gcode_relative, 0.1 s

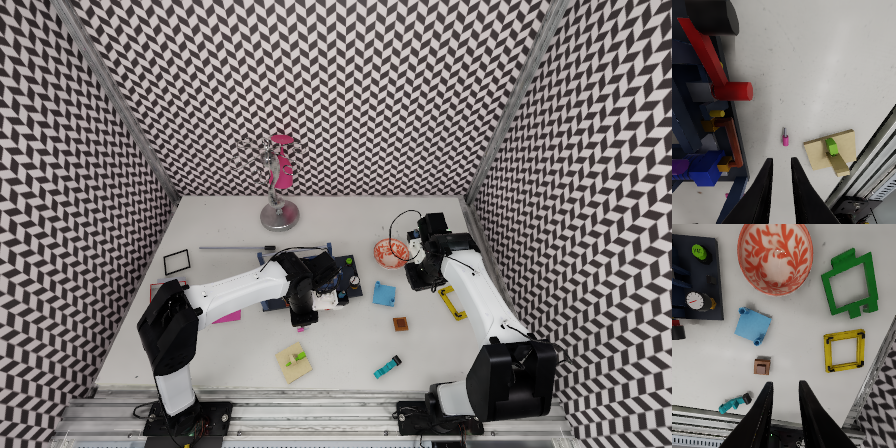R 289 -279 150, 22 1 -97, 22 -97 4, 28. L 224 26 76, 1 -2 -100, -98 -19 -1, 18. Camera -107 -60 880, 63 0 -77, 0 -100 -1

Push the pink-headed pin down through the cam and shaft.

T1 G91 G1 X0.3 Y-0.2 Z-0.4 A-0.2 B0.1 C0.1 S26.9
T2 G91 G1 X0.0 Y0.0 Z0.0 A0.0 B0.0 C0.0 S17.0
